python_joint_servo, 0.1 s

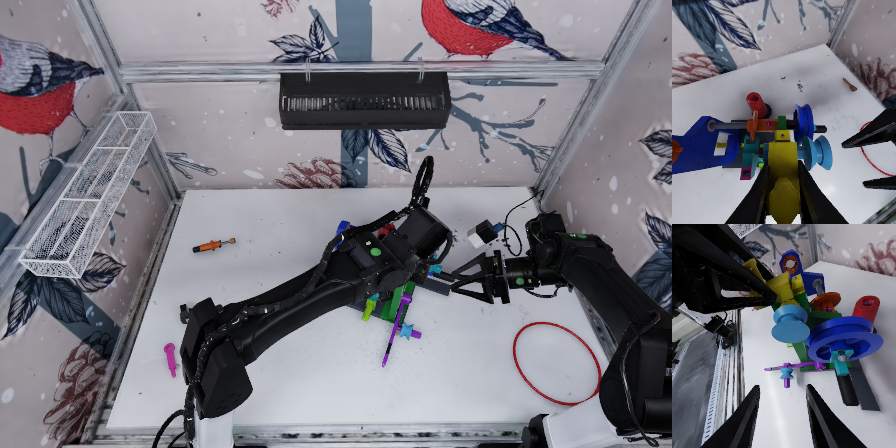R joints -5 86 66 -60 -63 -54, 287 -176 211, 13 89 -44, 86 -32 -40, 47. L joints -56 106 103 -45 -23 -24, 325 -72 258, 67 -29 -69, -40 -92 0, 26. Camera -126 71 876, 65 0 -76, -1 -100 0
right.servo_j([-0.080, 1.505, 1.144, -1.047, -1.104, -0.940])
right.gripper.move(0.047)
left.servo_j([-0.979, 1.846, 1.805, -0.792, -0.393, -0.416])
left.gripper.move(0.026)

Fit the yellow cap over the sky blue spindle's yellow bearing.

left.servo_j([-0.970, 1.869, 1.833, -0.794, -0.388, -0.404])
left.gripper.move(0.021)
